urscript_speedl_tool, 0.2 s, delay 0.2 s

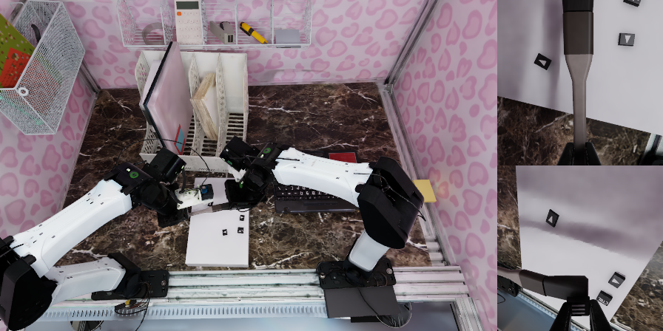R -56 763 310, -41 90 -11, 88 43 21, 16. L -189 763 287, 25 97 5, 25 -1 -97, 10. Camera 875, -2 87 50, 100 2 0

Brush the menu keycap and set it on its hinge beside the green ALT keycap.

speedl(in_tool([0.035, 0.101, -0.050, -0.21, 0.00, 0.09]), a=5) # right
rq_move(226) # right
speedl(in_tool([-0.133, -0.017, 0.010, 0.01, -0.01, -0.04]), a=5) # left
rq_move(255) # left
